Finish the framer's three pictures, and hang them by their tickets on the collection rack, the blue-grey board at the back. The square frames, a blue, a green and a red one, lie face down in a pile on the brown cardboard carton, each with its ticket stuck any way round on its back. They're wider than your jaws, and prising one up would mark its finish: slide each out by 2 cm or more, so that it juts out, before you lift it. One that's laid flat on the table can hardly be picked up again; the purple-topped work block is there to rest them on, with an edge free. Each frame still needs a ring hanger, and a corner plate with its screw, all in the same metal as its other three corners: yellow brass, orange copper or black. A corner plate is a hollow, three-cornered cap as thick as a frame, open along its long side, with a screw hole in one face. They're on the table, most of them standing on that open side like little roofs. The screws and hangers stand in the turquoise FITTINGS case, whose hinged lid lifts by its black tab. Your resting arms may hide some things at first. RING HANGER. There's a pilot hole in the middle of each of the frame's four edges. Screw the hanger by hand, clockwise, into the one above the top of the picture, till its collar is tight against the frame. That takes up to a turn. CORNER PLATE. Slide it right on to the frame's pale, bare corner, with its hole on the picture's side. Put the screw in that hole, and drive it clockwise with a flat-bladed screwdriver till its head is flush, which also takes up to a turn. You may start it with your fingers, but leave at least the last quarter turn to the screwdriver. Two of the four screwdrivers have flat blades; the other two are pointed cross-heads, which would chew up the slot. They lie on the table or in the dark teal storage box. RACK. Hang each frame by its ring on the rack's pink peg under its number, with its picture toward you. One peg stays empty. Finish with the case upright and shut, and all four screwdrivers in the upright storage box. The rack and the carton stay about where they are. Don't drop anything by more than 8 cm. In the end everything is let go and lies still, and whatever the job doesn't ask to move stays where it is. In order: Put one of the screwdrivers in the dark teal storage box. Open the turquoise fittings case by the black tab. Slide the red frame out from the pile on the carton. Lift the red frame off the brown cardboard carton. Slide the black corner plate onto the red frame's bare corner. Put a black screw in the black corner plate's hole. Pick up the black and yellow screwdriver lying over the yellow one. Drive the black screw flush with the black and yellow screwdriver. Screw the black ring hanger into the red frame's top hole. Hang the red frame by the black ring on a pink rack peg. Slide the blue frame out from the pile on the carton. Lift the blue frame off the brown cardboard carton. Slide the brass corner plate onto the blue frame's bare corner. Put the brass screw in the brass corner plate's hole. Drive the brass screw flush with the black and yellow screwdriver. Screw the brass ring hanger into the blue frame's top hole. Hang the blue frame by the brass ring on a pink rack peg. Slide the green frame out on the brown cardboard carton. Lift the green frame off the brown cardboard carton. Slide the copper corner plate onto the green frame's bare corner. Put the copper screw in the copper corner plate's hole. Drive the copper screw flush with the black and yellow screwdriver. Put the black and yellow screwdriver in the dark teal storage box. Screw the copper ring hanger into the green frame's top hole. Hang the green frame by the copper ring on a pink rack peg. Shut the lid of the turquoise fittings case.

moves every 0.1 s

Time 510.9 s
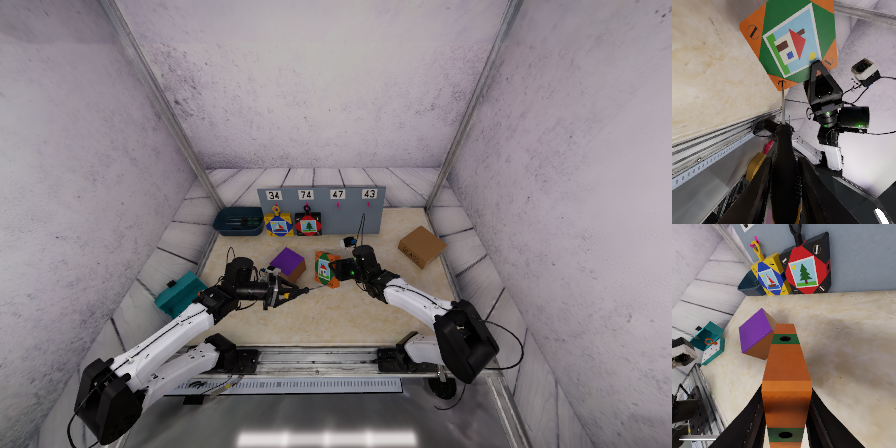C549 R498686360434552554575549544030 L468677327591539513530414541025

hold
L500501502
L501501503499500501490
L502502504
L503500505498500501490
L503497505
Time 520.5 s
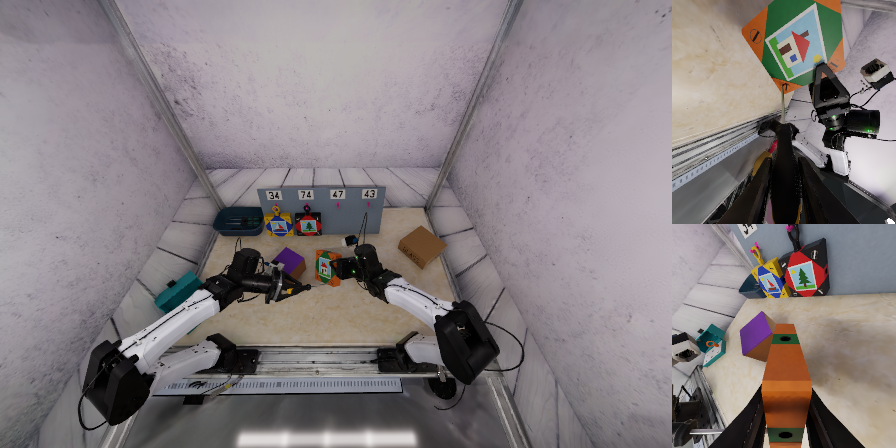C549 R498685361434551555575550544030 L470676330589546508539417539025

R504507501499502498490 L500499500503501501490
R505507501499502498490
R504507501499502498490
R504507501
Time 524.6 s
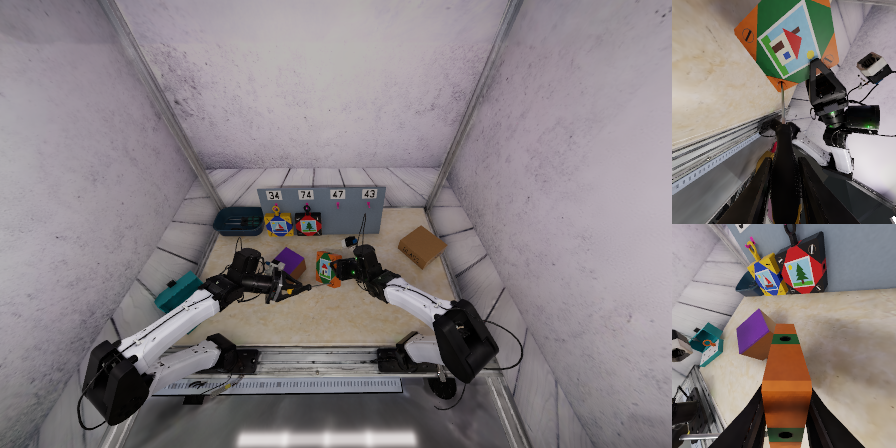C549 R499686360435553554576550543030 L470676330589545508540416537025

R500502500
hold
hold
hold
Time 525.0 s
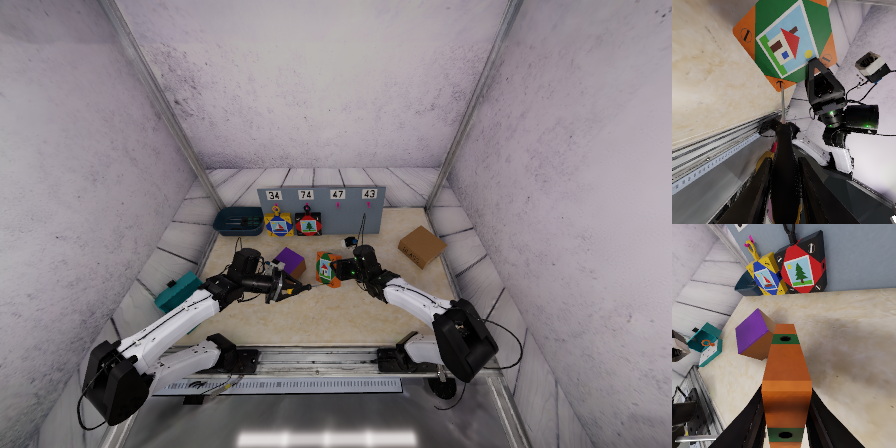C549 R499687360435553554576549542030 L470675330589545508540416537025

R500499500
R500498501
R499496501501499500490
R499494502
R499494502
R499494502
R498493502
R498493503
R498493503
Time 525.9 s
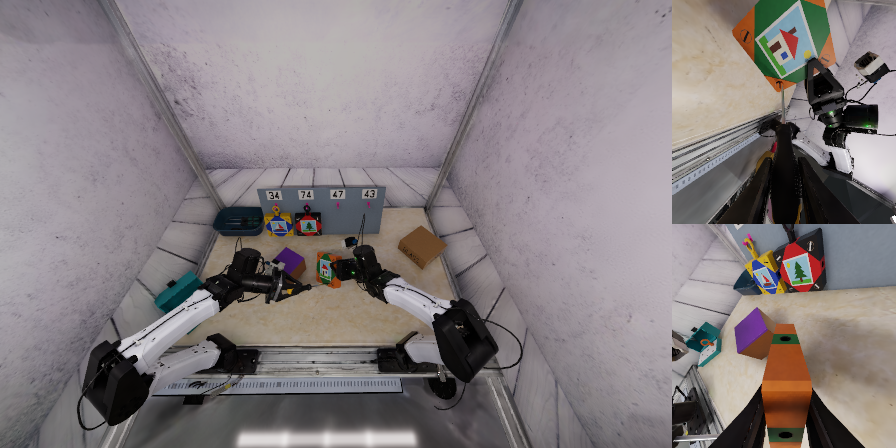C549 R499687360436554554576549542030 L470675330589545508540416537025

R498493502
R499494502
R499497501
hold
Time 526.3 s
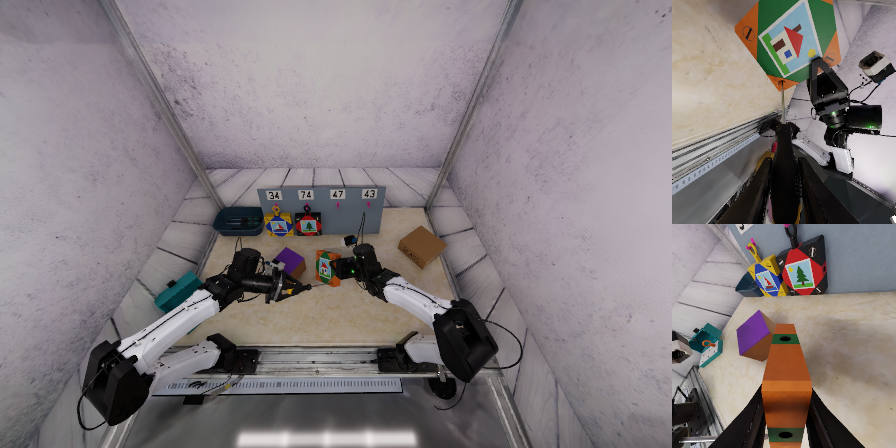C549 R498685361435553555576549543030 L471675330589545508540416537025

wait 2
R499499499
R498499499 L500500501
R498499499500500501490 L499500501
R497498499 L499500502
R497498498
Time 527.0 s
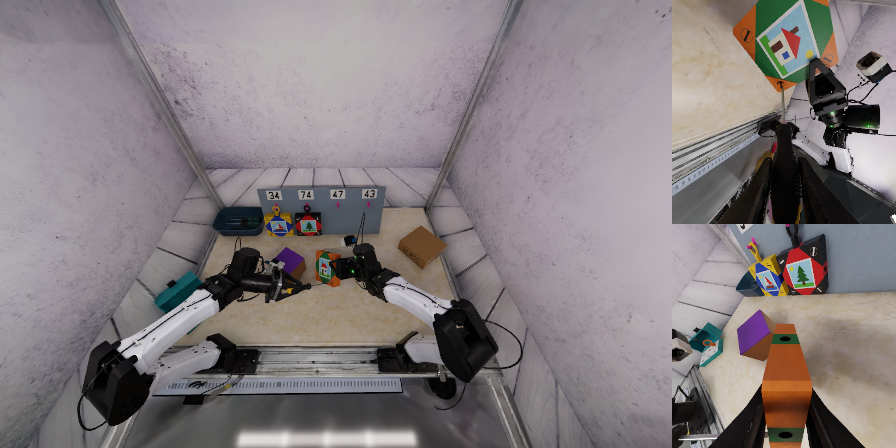C549 R498685361435553554576549543030 L470675331589545508539415536025

R497498498
R498498499 L500503500
R498498499 L500503500
R498498500 L500503500
R499498500 L500503500
L500503500
L500503500
L500502499
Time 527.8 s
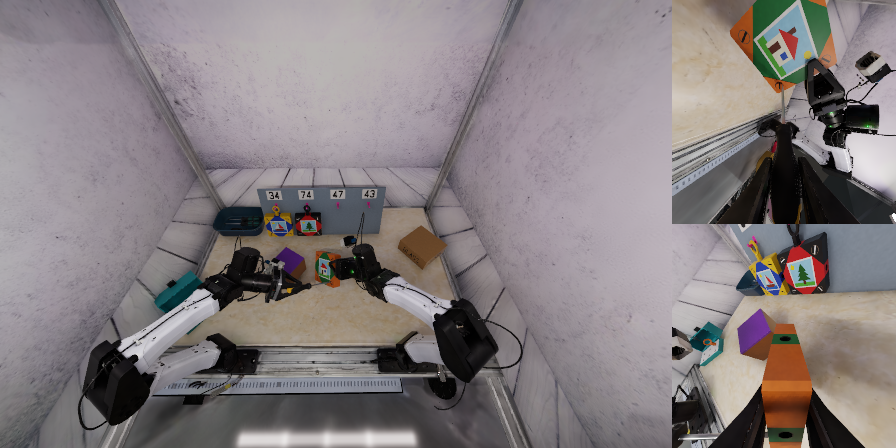C549 R498686360435553554576549543030 L470675331589545508539415536025

R499498500 L500502500
R499498500 L500502500
R499498500 L500502499
R499498500 L500502499
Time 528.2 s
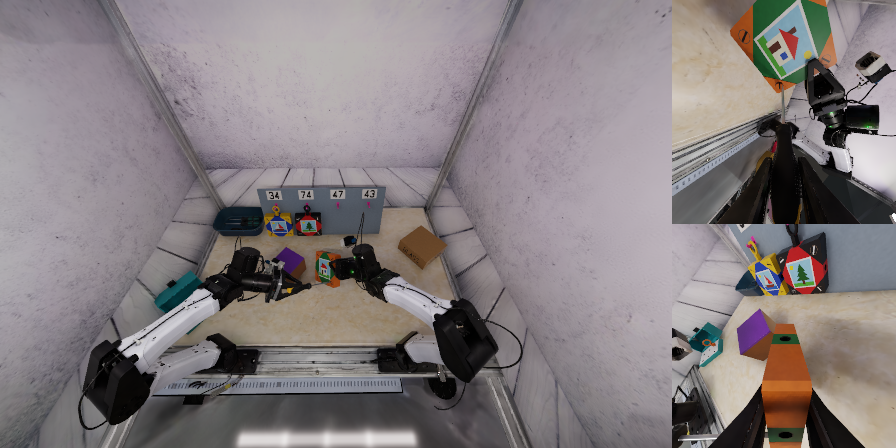C549 R498686361435554554576549543030 L470675331589545508539415536025

R499498500 L500503500
R499498500 L500503500
R499498500 L500504500
R499498500 L500505500498499501490
R499498500 L500505501
R499498500 L499506501
R499498500 L499506501
R498498499 L499506501
R498498499 L500506500
R499498499 L499506500
R498498499 L499505500
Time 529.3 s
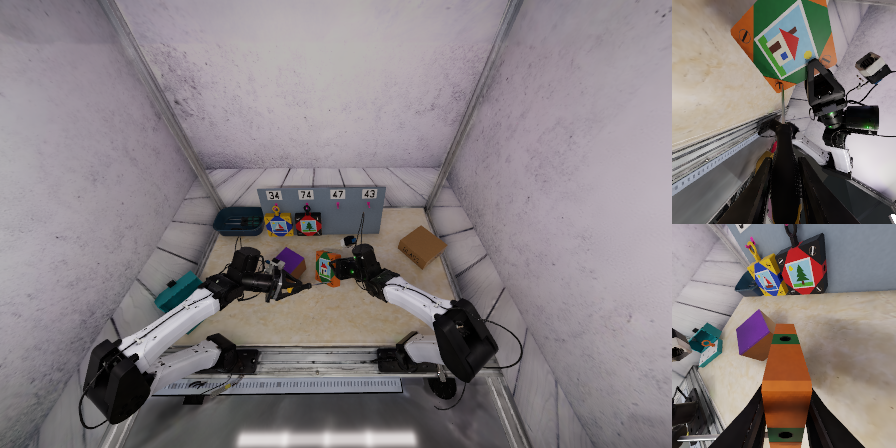C549 R498686361436554555576549543030 L471675331589544508539415536025

R498498499 L499505501
R498498499 L499505500
R498498499 L499505500
R498498499 L499505500
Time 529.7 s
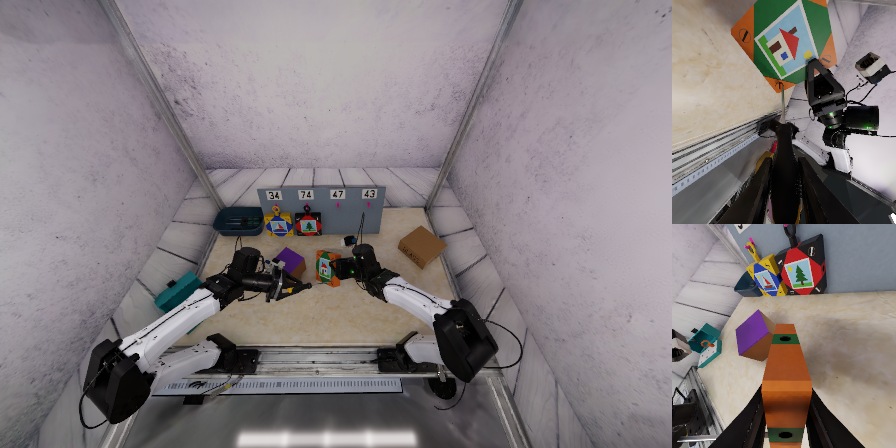C549 R498686361436554555577548542030 L471675331589544508539415536025

R498498499 L499504499
R498498499 L499504499
R498498499 L499504499
R498498499 L499504499
R498498499 L499503499
R498498499 L499503499
R498498499 L499503499
R498498499 L499503499
R498498499 L499503499
R498498499 L499503499
R498498499 L499503500
R498498499 L499502500
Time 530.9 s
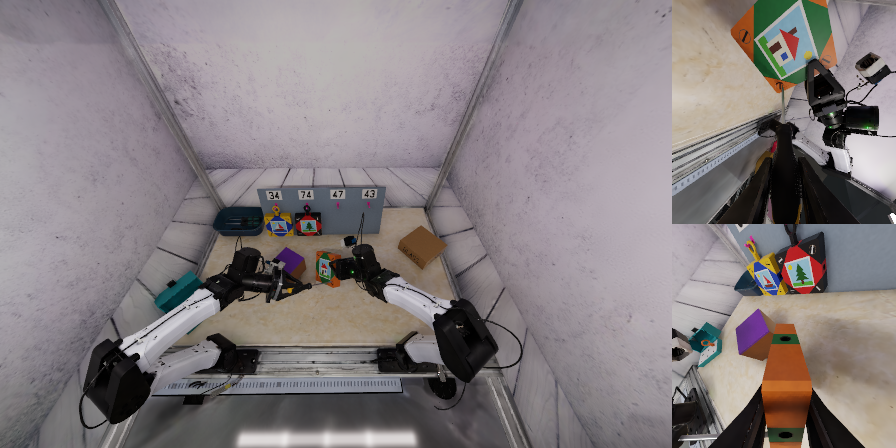C549 R498686361436554554576548542030 L471675331589544508539415536025

R499497500 L499502500
R499497501 L499502500
R499497501 L499502500
R499497501
R499497501 L499503500498499500490
R499497501 L500505501497498499490
R499497501 L501506500506504504490
R499497501 L502507498515510510490
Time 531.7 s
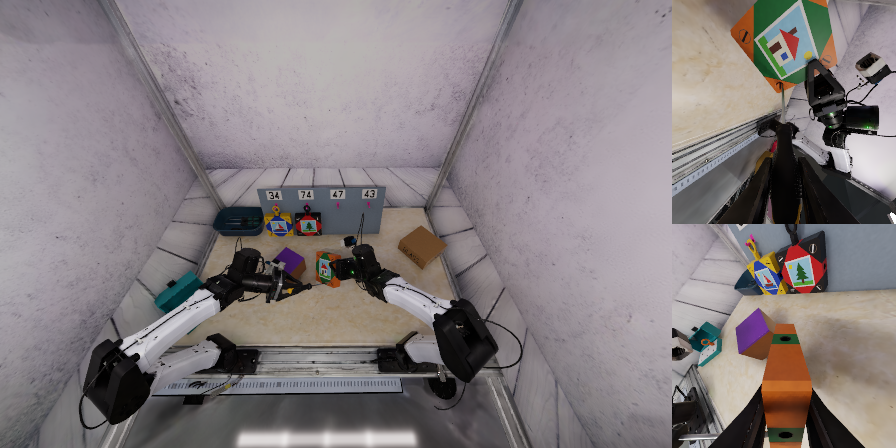C549 R498686360436554554576548543030 L471676331589544508539415534025

R499497501 L501504500516509509490
R499497501 L500503500512507507490
R499497501 L498506501488492494490
R499497501 L498505504467479483490
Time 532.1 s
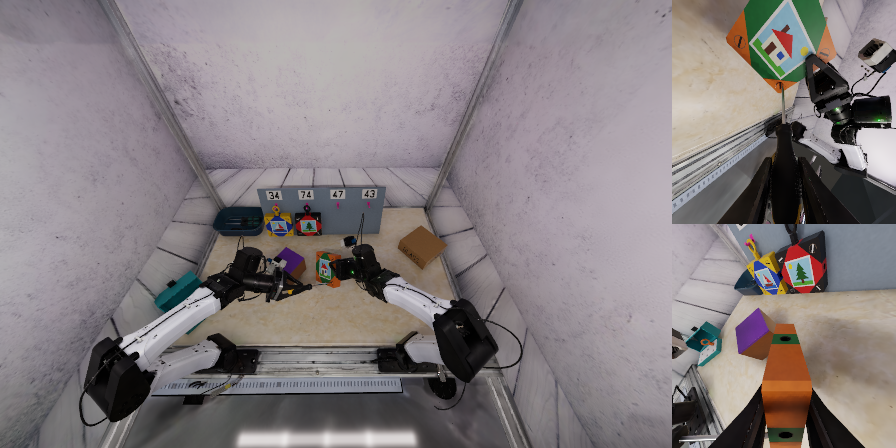C549 R498686360436554554577548543030 L471676330589545508541414530025

R499497501 L498506502468480484490
R498496501 L500503502476486490490
R498497501 L502499502504504506490
R498497501 L503499500529519519490
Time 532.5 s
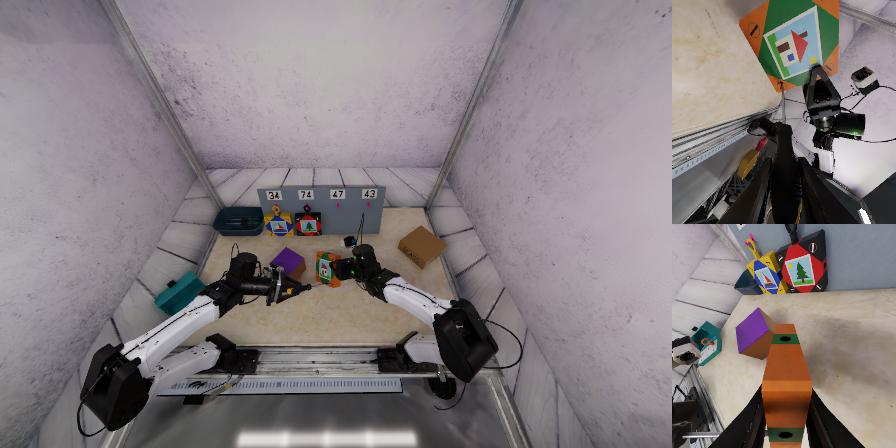C549 R498686360436554554576548543030 L470676331591540509531417546025

R499497501 L502500500529518518490
R499497501 L500503499522513513490
R497497500 L497506500495496497490
R497497499 L497507502471480484490
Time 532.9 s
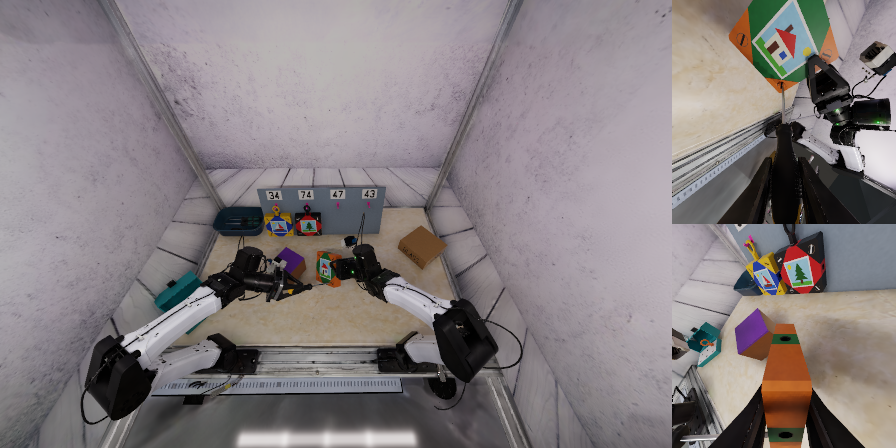C549 R499686361436554554577548542030 L471677331589545507541414532025

R497497500 L497506502470481485490
R498497500 L499503502477487490490
R501499502 L503497504496499500490
R502499502 L503499502511508508490
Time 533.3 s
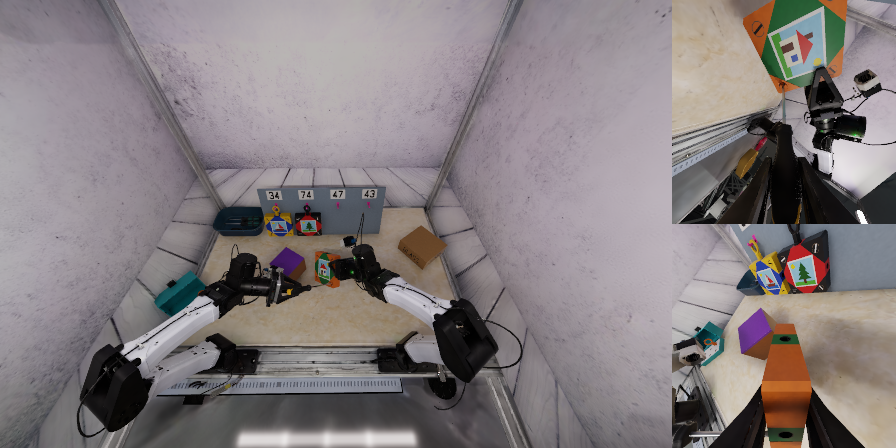C549 R498686360435553554576549543030 L470677330592539510529418550025

R502499502 L502499502513508508490
R501499502 L501500501511506507490
L500501500507503504490
L501500501505502503490
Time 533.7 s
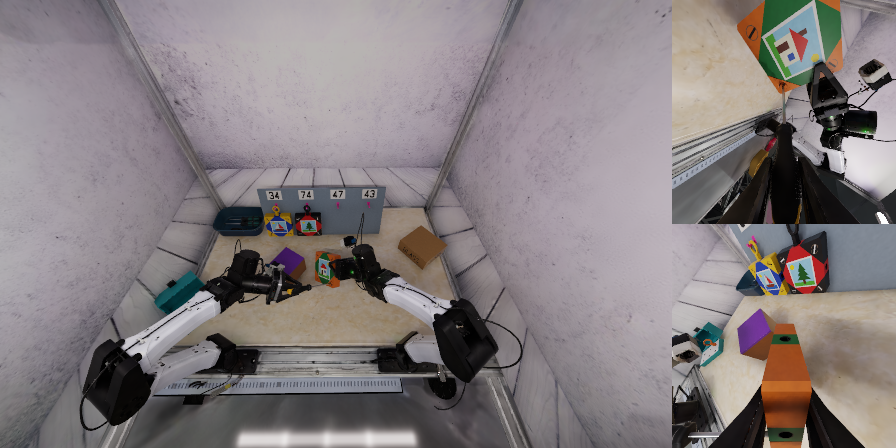C549 R498686360435553554576549543030 L470677331590542508535416542025

L501499502504501502490
L501499502503500501490
L501499502
L501499502
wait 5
L503500501511506506490
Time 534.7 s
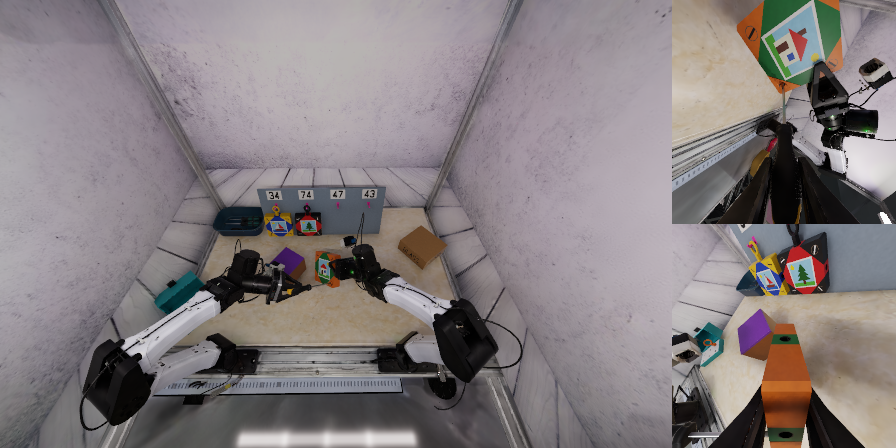C549 R498686360435553554576549543030 L470677331590543508536416540025

L505501501520512511490
L508502501528517515490
L508504500532519517490
R498499498 L505504499534521518490
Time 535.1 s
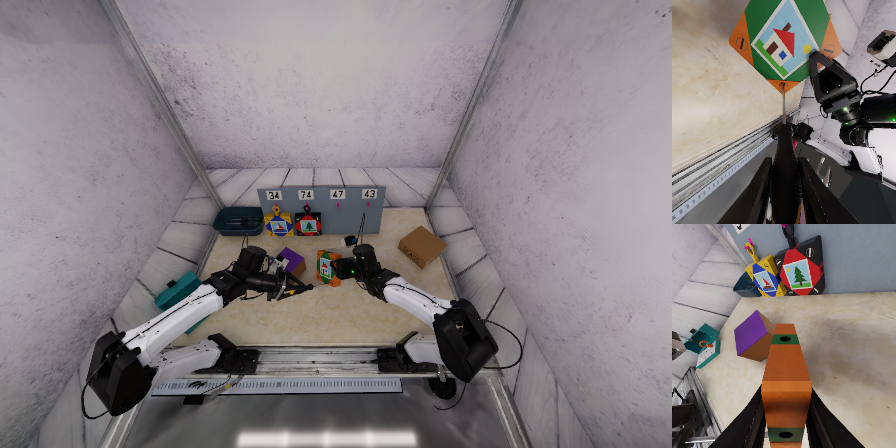C549 R499686361437554556577548542030 L472677331584553507552416516025

R497499497 L503503498534522518490
R496498497 L502503499534523518490
R496498497 L502503499535523518490
R496498497 L502503499535523518490
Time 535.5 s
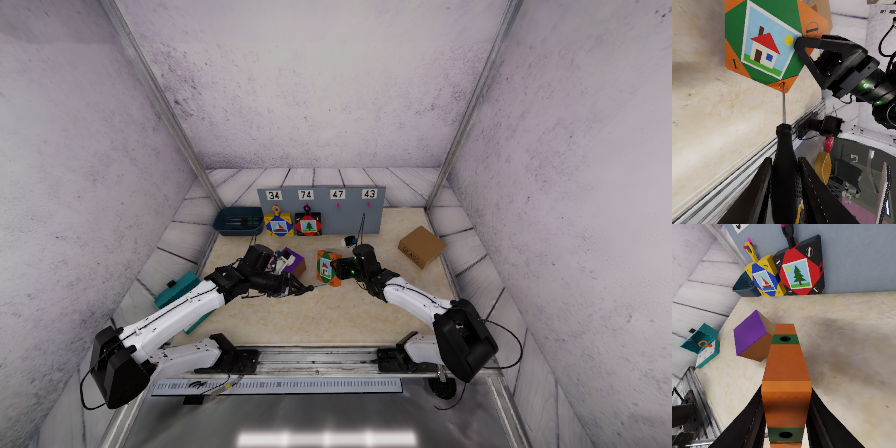C549 R499686361437554556577547542030 L472678330575565509565427479025

R496498497 L501502499535523518490
R496498498 L501502501534523518490
R497498498 L501501502534523517490
R497498498 L501500504535523517490
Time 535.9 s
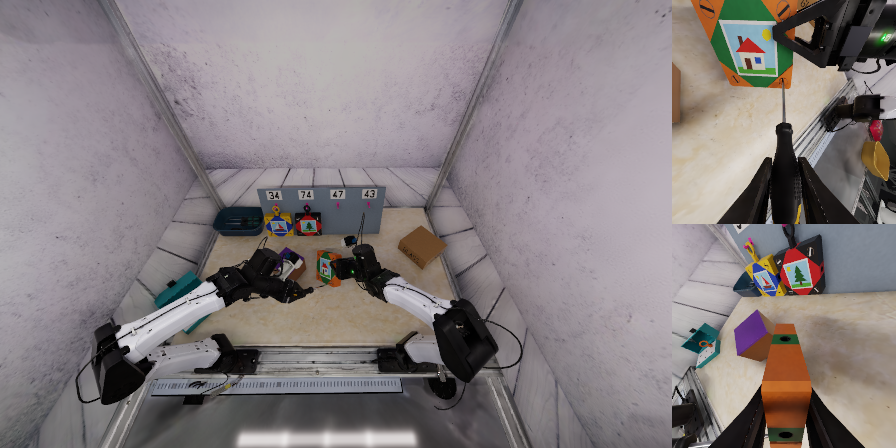C549 R499686361436554555577548542030 L472680328565575515569451446025

R498499498 L502498505535523516490
R498499498 L503497506536523516490
R498499498 L504495507536523516490
R498499498 L505492507527518510490
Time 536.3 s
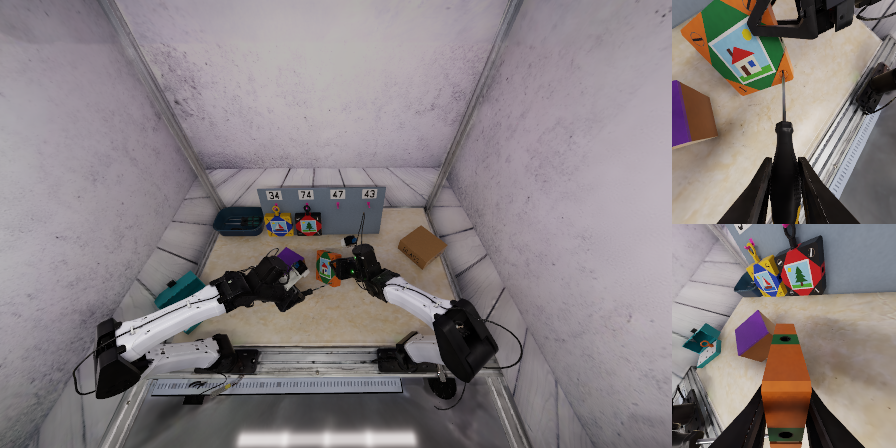C549 R498686361436553555577548543030 L471682328553581526562484423025

R498500498 L507490508518512503490
R499501498 L509488507511508498490
R500503498 L511487506508506496490
R501505497 L513487505506505494490
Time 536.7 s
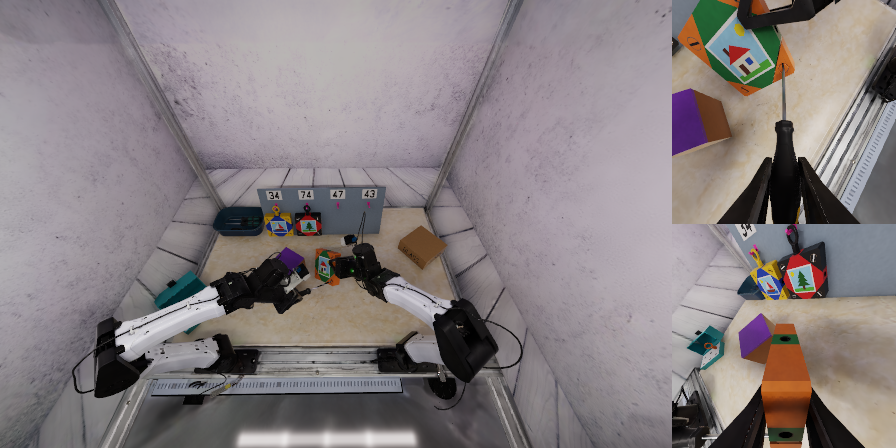C549 R498684362435551556576549543030 L469683328548583529558494419025

R501506497 L514486505506505493490
R502506497 L515485506506504492490
R502506497 L516485506506504492490
R502506498 L516484506506504492490
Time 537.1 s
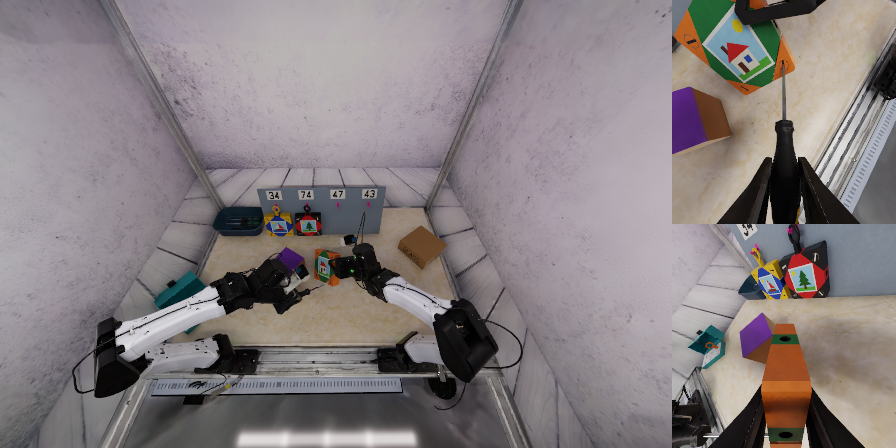C549 R497684361434551555575549544030 L468684328547583528558495419025

R502506498 L517484506506504492490
R503506498 L517483507506504491490
R503506499 L517483507506504491490
R503505499 L517483507506504491490
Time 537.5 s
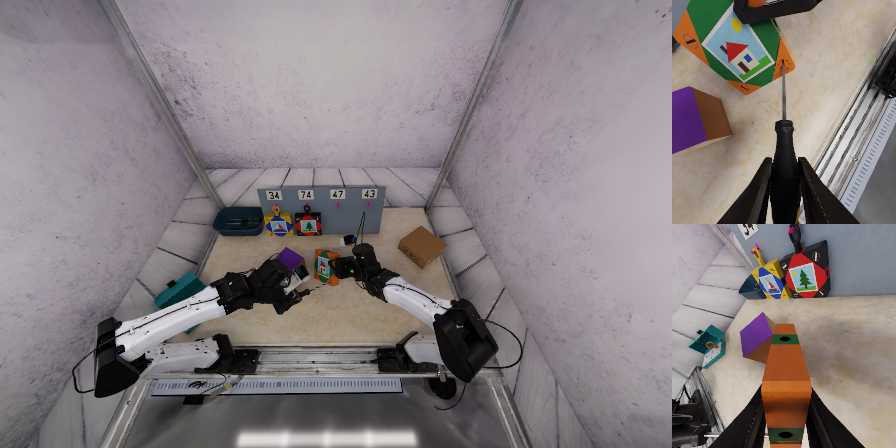C549 R497684361434551555575550544030 L468684328547584528557495418025

R503505499 L500500500500500500490
R503505499
R503505499
R503505499
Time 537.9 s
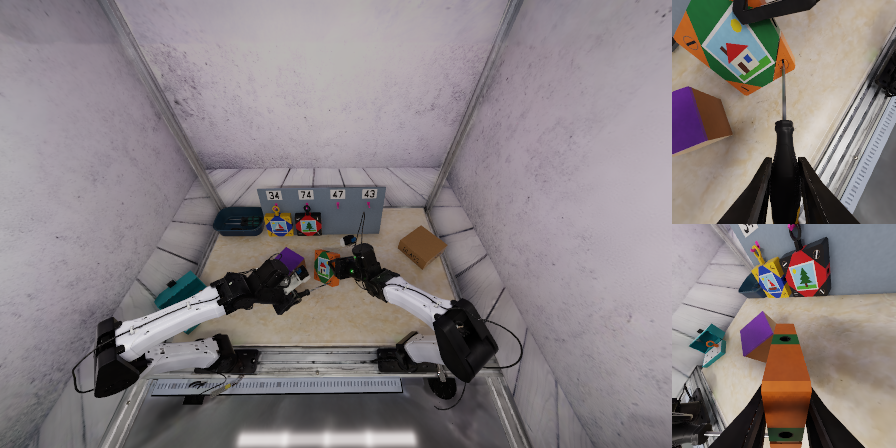C549 R497684361434552554575550544030 L468684328547584528557495418025

R503504500
R503504500
R503504500
R503503500 L501499501
R503503500
R502503501
R502503501 L501499501
R502503501
R502503501 L501499501
R502503501 L501499501
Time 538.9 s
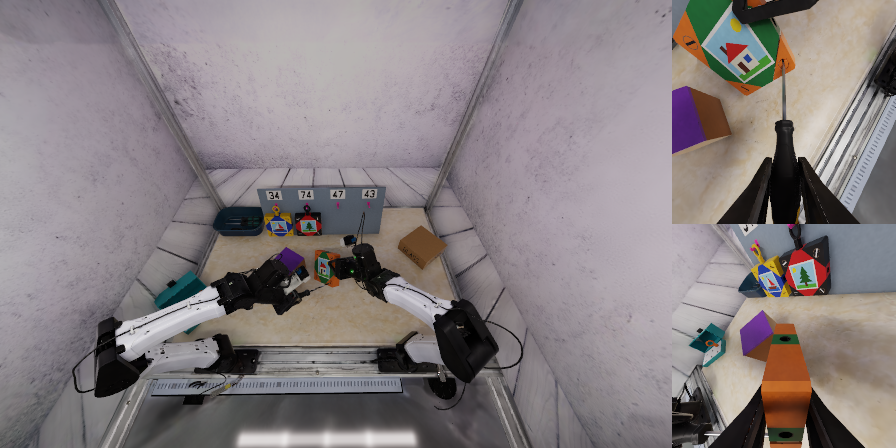C549 R497685361434552554575550544030 L468684328547584527557495418025

R502503501 L501499501
R502503501 L501499501
R502503501 L501499501
R502503501 L501498502
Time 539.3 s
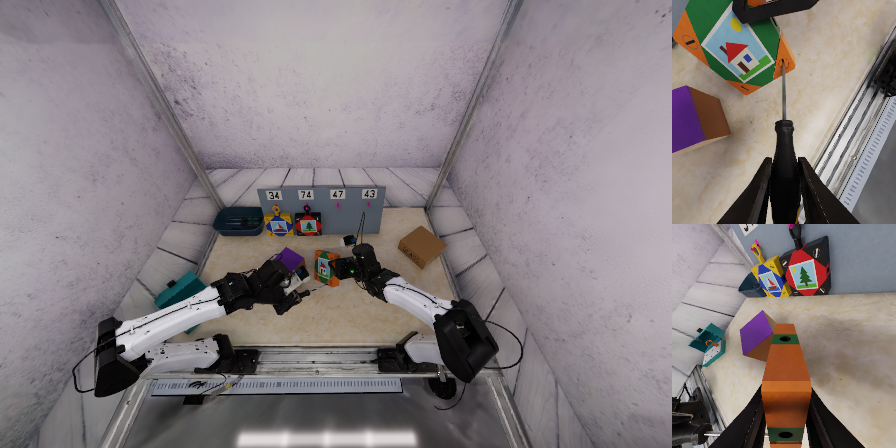C549 R497685361434552554575549544030 L468684327547584527557495418025

R502503501 L500498502
R502502501 L500498501
R502503501 L500497504505505504490
R501502501 L501496507509509509490
R501502501 L501494509513512513490
R500501500 L501492510515513516490
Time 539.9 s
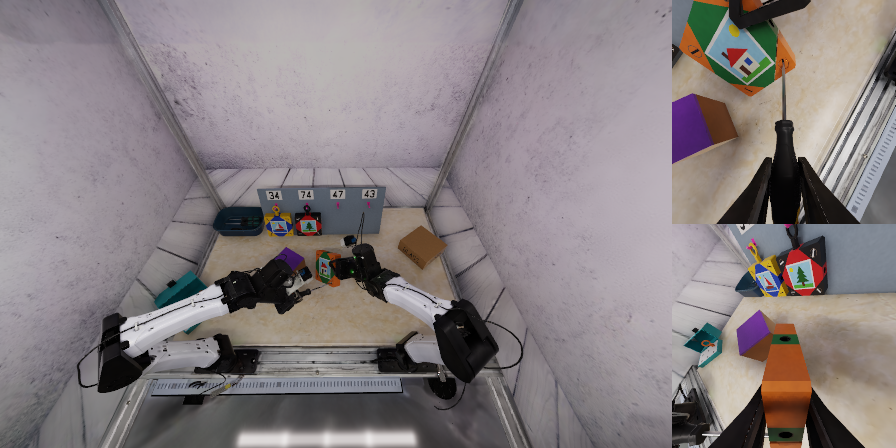C549 R498685361436553555577548543030 L469684329542585530552505414025

L499490509516514517490
R498499499 L499489508516514517490
R498499499 L499489507517514517490
R498499499 L500489506517514517490
